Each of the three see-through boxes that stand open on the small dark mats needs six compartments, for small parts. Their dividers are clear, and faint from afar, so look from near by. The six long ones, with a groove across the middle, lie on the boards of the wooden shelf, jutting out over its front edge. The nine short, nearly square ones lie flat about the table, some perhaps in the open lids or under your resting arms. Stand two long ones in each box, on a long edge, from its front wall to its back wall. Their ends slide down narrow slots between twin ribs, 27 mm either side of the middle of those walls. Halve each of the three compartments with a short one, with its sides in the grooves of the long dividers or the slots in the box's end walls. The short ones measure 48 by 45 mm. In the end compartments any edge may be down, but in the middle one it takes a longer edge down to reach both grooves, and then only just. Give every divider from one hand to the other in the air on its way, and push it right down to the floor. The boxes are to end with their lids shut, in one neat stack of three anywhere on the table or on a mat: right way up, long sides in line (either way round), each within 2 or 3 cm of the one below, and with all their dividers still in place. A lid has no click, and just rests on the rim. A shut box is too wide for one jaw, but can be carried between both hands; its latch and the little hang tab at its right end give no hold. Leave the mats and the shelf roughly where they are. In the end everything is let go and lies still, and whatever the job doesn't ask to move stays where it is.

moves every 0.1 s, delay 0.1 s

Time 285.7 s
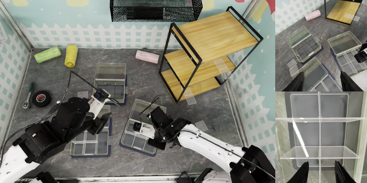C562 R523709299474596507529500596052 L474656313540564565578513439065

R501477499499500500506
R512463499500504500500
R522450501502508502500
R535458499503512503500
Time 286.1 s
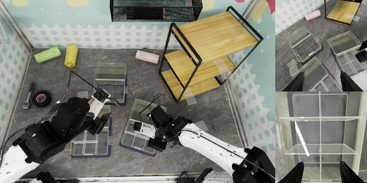C562 R525703299474596508531500595064 L474656313540564565578513439065

R544475496501514502500
R548492492499515501500
R535501489497509499500
R533500489498508500500
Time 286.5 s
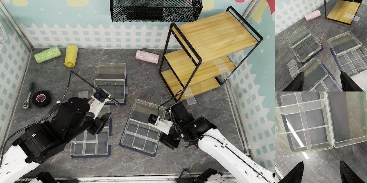C562 R540698301474595516549499587064 L474656313540564565578513439065

R533497492500508501500
R543498493501512502500
R530497492501507502500
R528497492501506502500
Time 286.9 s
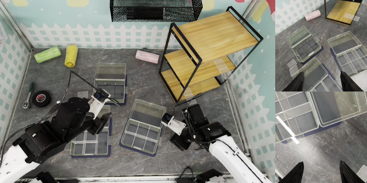C562 R550699301475595521560498580064 L474656313540564565578513439065

R530498492501506502500
R540499493501510503500
R527498492501505502500
R525498491501503502500
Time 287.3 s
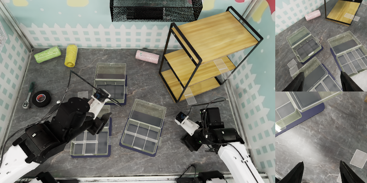C562 R562699301477594526572498570064 L474656313540564565578513439065

R526498492501504503500
R537499492502509503500
R524498493501504502500
R522498493502503503500
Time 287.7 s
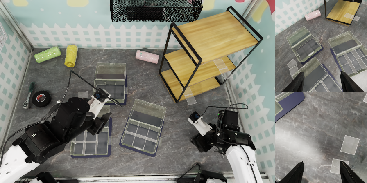C562 R574700301479593530581499559064 L474656313540564565578513439065

R523498494502503503500
R529499494502507504500
R522499495502504503500
R513502498502500502500
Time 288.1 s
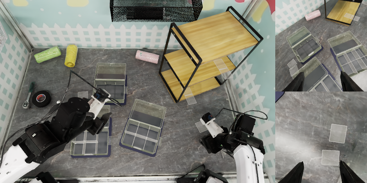C562 R584701300481592534587500549064 L474656313540564565578513439065

R509504500503499502500
R506506500503499502500
R506506499
R504504501503499501500
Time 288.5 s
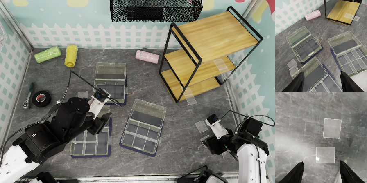C562 R588704299481592535589501545064 L474656313540564565578513439065

R503502502
R502502501502499501500
R503502501
R503503500502500501500
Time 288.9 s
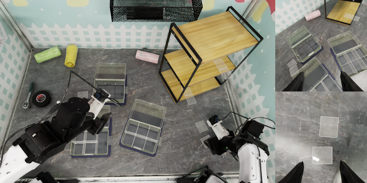C562 R591706299481591536590501544064 L474656313540564565578513439065

hold
R498498500
R497496500502497501500
R496496500501497501500
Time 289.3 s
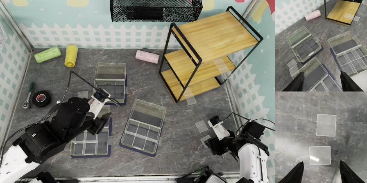C562 R592708300482591537590500543064 L474656313540564565578513439065

R496496499
R496496499
R496496499
R497496499
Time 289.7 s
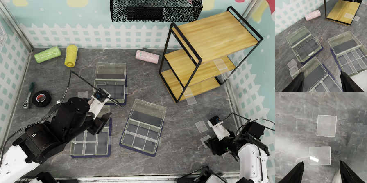C562 R592708300481591537590500544064 L474656313540564565578513439065

R499496500
R500496501
R502496502
R502496503
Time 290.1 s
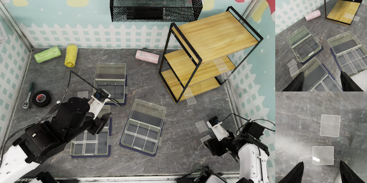C562 R590707299480591536589502545064 L474656313540564565578513439065

R502497502
R501499501
hold
hold
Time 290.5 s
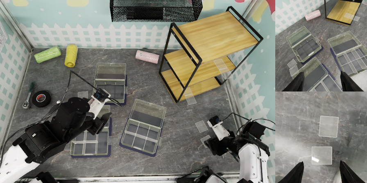C562 R591707299480591537589501545064 L474656313540564565578513439065

hold
R501509501
R502517502
R501522502501500500500
R499525499
R499521499
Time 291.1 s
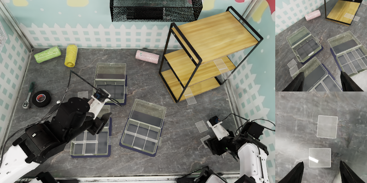C562 R591710300481591537589501545064 L474656313540564565578513439065

R500518500
R500516500
R499516499
R499515498
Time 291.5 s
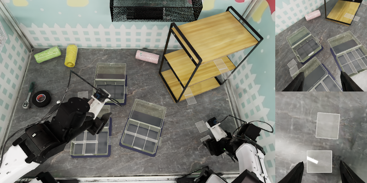C562 R592713300481590538589500545064 L474656313540564565578513439065

R498516497
R498514497
R497511497
R497509497
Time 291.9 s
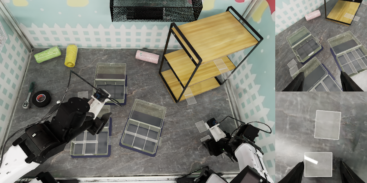C562 R592716301481590539589499545064 L474656313540564565578513439065

R497508496
R496508495
R495508494
R496507495
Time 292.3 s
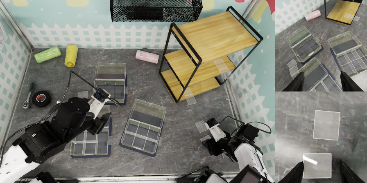C562 R592717301481590539589499545064 L474656313540564565578513439065

R498504497
R498504497
R498504497
R499504497
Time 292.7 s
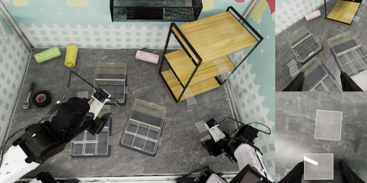C562 R592717301480590540589500545064 L474656313540564565578513439065

R499504496
R500504496
R500504496
R500504496
R500503496
R500503496
R500503496497499499480
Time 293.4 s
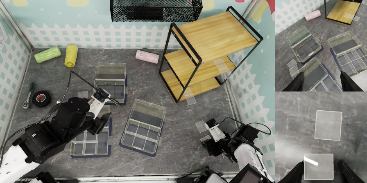C562 R592717301480589540589500545064 L474656313540564565578513439065

R500503496497499499480
R501503496497500498488
R501503496498500498500
R501503496
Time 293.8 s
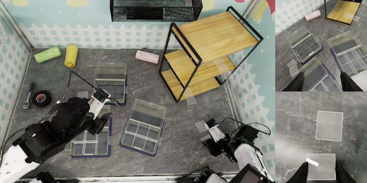C562 R591717301479589540589501545047 L474656313540564565578513439065

R501503496
R501503497498500498507
R501503497
R501503496
R501503497
R501503496
R501503496
R501503497
R501503497
R501503496
R501503496
R501503496
R501503497
R501503496
R501488497 L505503506494505498475
R501473496 L509506511488510496475
R500459498 L513507514485513495486
R499447503 L516505511485515494500
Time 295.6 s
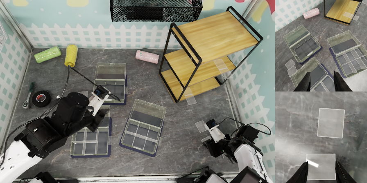C562 R591715299480590538589501545047 L474658316542568561577508437041

R497445504502500500500 L518503504486516493500
R483453504506500502500 L517503503485516493500
R470461505509499503500 L517503503485516493500
R462466507512499504500 L515504503485516494500
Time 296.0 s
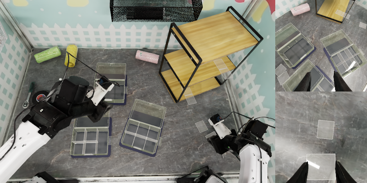C562 R590701301482590540588496547047 L477660321552572546570495429040

R458472511514500505500 L515505502485516494500
R456479512515502506500 L514505502484516493500
R456483514516502507500 L514504502484515493500
R460481518518504506500 L513505502484515493500
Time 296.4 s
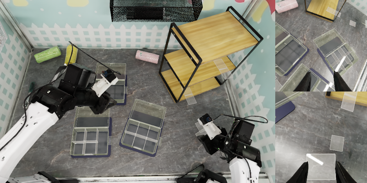C562 R576696302478584549584491553047 L481661325560574529560481423040

R464478521520506505500 L513504500484515493500
R465477523521507504500 L512504500484515493500
R467475525522508505500 L511504500483514493500
R468473527523509505500 L511505500482514493500
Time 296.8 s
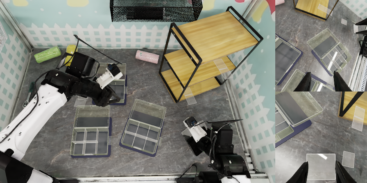C562 R561695303473576559580484558047 L485663330567573513550469419040

R469469529524510506500 L510505499482514493500
R467466530525510507500 L513511494483513493500
R466463531526510509500 L516517488484511494500
R466463530526510509500 L518520485485510494500
